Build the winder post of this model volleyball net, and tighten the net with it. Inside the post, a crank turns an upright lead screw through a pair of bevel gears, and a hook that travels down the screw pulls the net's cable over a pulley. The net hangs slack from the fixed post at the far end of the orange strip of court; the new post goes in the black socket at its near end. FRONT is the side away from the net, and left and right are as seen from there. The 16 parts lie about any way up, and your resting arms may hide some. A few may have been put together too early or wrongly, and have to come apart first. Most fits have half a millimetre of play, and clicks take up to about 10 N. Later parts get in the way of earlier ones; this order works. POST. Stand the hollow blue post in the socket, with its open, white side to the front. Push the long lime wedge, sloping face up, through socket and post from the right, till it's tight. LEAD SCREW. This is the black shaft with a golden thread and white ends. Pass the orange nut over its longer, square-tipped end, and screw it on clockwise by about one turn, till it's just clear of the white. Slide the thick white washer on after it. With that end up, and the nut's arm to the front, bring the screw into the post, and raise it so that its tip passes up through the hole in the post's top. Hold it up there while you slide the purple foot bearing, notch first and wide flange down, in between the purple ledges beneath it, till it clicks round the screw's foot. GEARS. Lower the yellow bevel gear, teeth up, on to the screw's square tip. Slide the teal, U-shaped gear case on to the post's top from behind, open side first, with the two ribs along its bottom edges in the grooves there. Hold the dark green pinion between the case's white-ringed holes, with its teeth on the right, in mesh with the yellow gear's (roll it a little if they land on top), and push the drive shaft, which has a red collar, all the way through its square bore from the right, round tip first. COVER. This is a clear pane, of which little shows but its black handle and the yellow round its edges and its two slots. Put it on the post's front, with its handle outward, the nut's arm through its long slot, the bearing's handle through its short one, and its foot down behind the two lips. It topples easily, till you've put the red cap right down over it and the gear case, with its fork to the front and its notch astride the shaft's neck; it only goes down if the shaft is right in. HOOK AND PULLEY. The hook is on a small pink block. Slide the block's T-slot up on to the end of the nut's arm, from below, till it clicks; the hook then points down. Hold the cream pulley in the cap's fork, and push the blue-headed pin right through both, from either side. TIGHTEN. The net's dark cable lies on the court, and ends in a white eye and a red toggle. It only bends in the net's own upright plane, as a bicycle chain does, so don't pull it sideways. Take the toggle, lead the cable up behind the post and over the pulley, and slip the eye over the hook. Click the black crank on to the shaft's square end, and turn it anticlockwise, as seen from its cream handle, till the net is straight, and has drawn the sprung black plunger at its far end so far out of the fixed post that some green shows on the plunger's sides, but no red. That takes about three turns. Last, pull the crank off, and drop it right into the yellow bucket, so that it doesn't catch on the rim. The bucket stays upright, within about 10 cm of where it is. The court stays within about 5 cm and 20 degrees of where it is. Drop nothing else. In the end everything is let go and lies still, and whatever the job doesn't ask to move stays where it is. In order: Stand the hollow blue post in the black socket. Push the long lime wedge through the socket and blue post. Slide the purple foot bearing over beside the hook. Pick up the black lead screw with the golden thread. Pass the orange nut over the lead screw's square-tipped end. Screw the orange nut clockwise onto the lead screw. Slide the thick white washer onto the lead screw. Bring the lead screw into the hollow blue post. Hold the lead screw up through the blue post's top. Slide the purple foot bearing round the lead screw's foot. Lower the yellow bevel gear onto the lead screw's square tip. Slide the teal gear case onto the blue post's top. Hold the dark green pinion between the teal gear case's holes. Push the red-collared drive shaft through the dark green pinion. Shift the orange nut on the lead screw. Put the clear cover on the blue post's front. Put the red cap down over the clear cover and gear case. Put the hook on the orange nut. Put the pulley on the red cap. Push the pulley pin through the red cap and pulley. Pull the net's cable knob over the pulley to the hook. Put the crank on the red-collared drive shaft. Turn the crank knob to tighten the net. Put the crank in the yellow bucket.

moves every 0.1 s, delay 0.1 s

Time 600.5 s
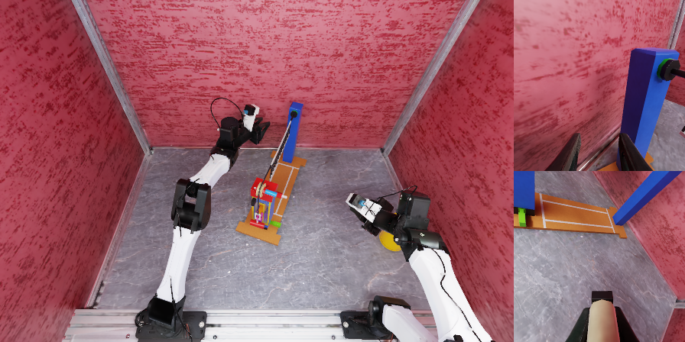C550 R581673358462558572552448568018 L510661449572499570570499428035

R547517491478503478490
R547516490477501479490
R547515490476499480490
R547515489475498482490
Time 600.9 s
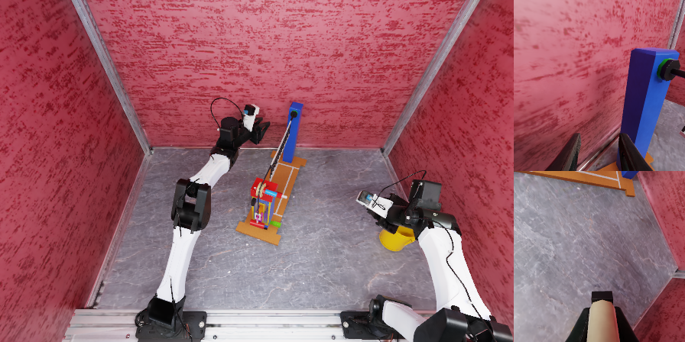C550 R596676358480577561546452575018 L510661449572499570570499428035

R546514488474496483490
R546514487473495485490
R545513486472493487490
R542513486472492489490
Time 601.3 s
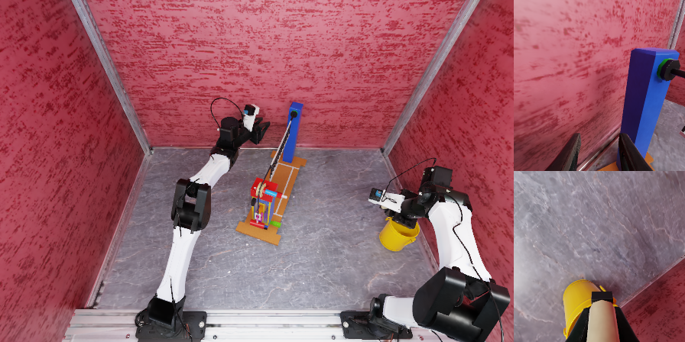C550 R612679358494590542539463584018 L510661449572499570570499428035

R529511485477493493490
R523509485479493496490
R519508485480493498490
R519507488482494498490
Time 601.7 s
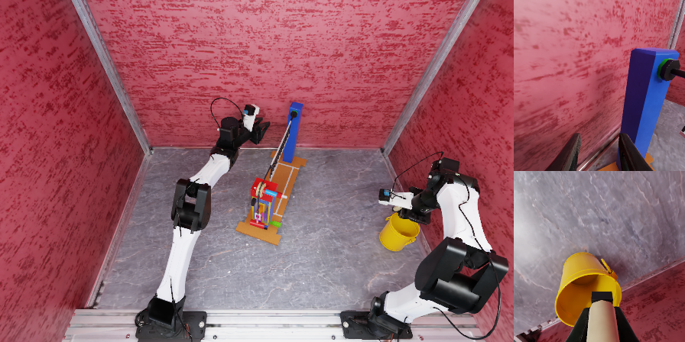C550 R623681357501597523531478592018 L510661449572499570570499428035

R516508488483494499490
R510507487485495500490
R508507489487496501490
R506509489489496501490
